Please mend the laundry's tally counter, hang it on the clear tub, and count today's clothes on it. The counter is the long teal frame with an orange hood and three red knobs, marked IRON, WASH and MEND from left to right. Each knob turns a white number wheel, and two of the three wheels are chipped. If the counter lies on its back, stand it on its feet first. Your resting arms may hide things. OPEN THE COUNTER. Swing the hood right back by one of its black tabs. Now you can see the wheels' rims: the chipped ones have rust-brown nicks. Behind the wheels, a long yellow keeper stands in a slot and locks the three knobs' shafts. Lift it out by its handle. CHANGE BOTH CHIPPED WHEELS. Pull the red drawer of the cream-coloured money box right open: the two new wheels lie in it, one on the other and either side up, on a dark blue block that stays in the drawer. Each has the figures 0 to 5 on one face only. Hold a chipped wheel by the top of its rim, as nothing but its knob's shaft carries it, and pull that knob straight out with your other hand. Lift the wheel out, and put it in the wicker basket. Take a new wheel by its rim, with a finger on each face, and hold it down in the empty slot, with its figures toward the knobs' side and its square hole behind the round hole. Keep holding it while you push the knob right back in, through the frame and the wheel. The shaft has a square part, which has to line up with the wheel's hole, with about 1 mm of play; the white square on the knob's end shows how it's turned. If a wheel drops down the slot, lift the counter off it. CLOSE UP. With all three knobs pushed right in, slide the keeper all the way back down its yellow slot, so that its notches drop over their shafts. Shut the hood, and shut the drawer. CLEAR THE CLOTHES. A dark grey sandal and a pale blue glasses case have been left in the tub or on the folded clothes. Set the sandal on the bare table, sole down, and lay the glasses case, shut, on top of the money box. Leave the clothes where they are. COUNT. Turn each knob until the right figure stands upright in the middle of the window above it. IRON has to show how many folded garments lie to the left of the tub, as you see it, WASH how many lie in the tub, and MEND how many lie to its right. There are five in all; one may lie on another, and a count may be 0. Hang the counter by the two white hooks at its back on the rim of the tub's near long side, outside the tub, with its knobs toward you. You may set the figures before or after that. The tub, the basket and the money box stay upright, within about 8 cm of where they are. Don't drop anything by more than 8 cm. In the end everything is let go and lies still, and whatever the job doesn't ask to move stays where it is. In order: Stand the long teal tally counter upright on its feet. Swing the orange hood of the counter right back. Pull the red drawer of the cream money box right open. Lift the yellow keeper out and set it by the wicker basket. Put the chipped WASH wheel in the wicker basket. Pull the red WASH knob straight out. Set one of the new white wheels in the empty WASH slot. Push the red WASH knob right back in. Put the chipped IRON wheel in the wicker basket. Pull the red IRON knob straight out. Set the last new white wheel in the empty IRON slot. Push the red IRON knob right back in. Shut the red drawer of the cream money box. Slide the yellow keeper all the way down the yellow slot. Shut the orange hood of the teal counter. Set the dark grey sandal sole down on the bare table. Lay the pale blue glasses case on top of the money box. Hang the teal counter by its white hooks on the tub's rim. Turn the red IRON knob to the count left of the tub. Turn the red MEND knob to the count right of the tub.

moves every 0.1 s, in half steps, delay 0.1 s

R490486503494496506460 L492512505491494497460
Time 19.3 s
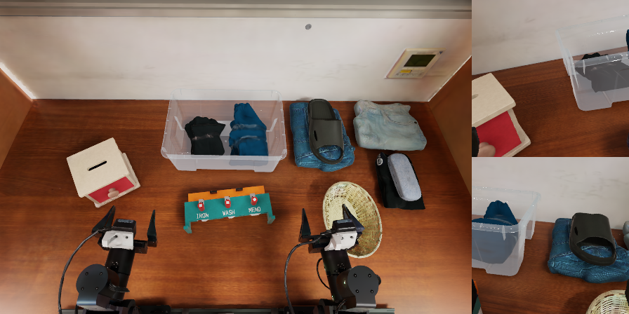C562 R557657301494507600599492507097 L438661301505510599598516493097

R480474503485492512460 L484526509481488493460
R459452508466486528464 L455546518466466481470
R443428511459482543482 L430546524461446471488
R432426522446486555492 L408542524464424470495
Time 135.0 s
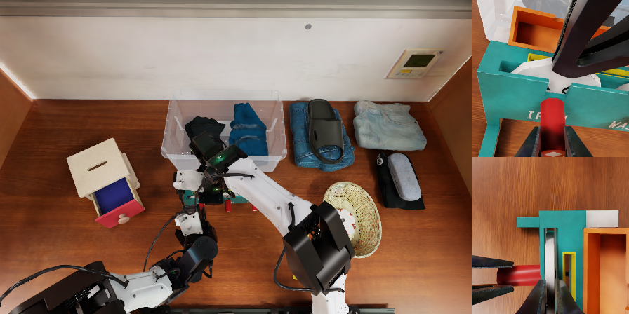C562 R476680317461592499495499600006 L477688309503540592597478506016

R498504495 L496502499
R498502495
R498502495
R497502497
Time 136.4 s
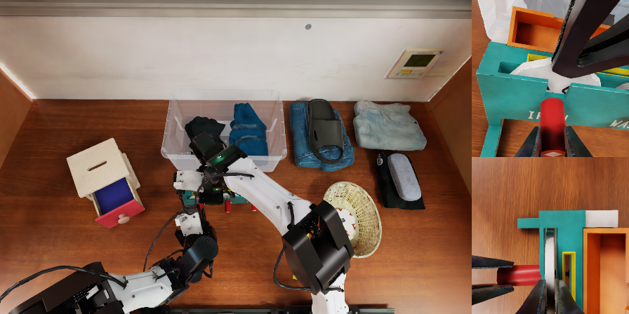C562 R475680316459591497494501600012 L477688308503541591598479506016

R505502508503500499515
R518508526510504491500
R518508526510504491500 L500500500503500499531
R518508528510504491500 L500500500503500499531
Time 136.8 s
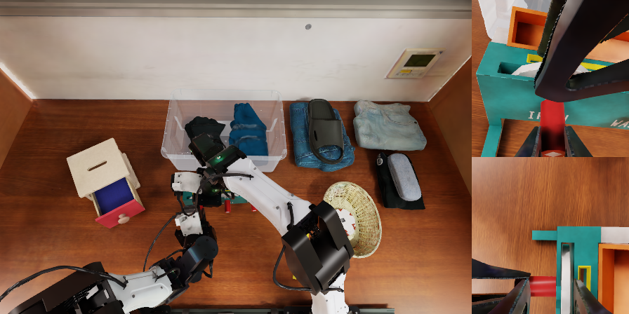C562 R473679313455589492492504600027 L477688309503540592597478506026

R519496530512506490500 L499504497499500502519
R521486535515506488500 L498510495
R518470538517506489500 L501510496
R516458544520506490500 L505504498499504502500
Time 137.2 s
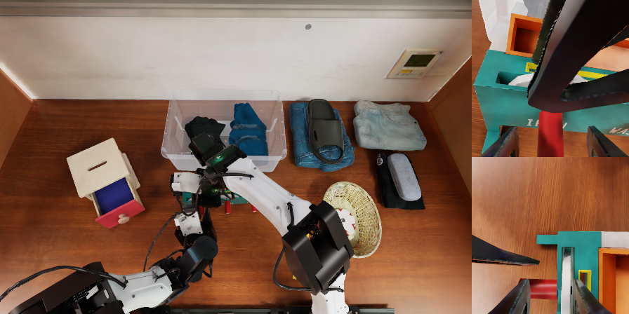C562 R472677312454588489491508599027 L476687309502539592597478507045

R530452541521508484500 L507504486
R548450537519512477500 L510500474501506498500
R592470521517520459508 L507498462
R632486511518526445508 L507492456
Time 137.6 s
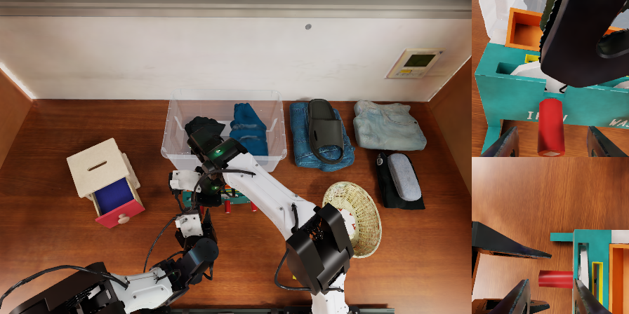C562 R475672308458589483491514599031 L477689306503541591598481505045

R669502504519530428505 L507476462505498491500
R691516496518532419500 L505466468507494486500
R703530492520530414500 L482452496505486487462
R709536492523528413500 L463440521502478488462
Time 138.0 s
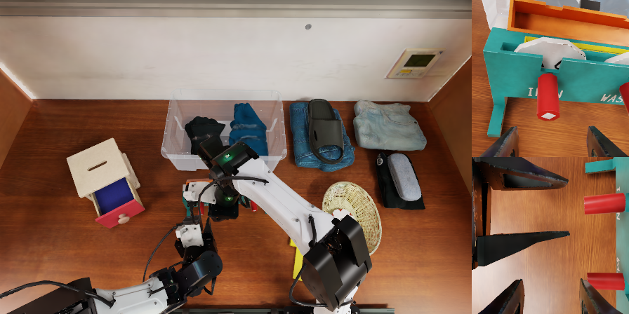C562 R495673298483596480505522598035 L476687300502541591598482506025

R708536488523522413500 L430418547495470492483
R708534484523516413500 L402402560487466495500
R699532485525510413500 L379408541479468494500
R691528488528506417500 L371422517472472496500
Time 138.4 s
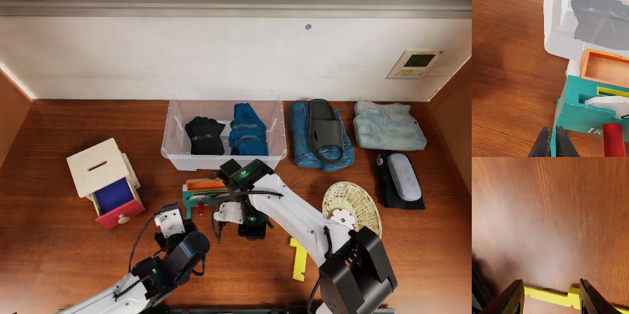C562 R520681286515596475520521596035 L455676307478550584594489531005

R662514505530502428500 L370452472463476495500
R634504523533498438500 L374468442460478492500
R596492539532496452500 L404510429464486487500
R573488545530494464500 L431542433469492485500
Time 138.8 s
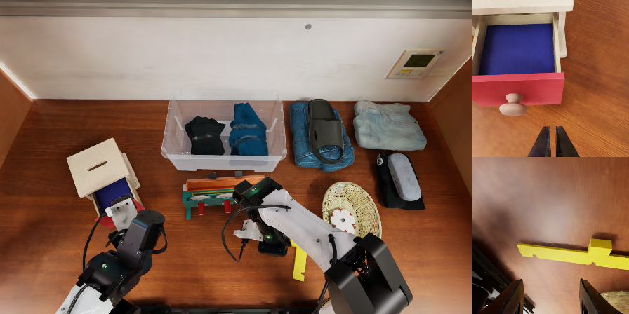C562 R535686279535590475526516595035 L428673297461568562585501553005

R559484549529494472500 L472562466479504488500
R554486545527494473500 L498574493484514490500
R551486546526494475500 L514550507492516493500
R550486544524494475500 L513530500492514497500
